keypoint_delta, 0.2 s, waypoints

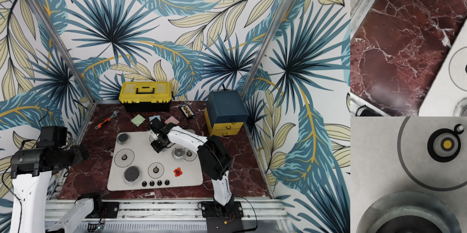R -79 810 428, -22 95 21, 69 0 72, 63. L -412 617 262, -21 90 38, 86 -1 50, 94. Camera 888, 1 78 62, 100 -1 0

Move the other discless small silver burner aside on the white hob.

R495525492500498506489497499 L422533500473506500504506459
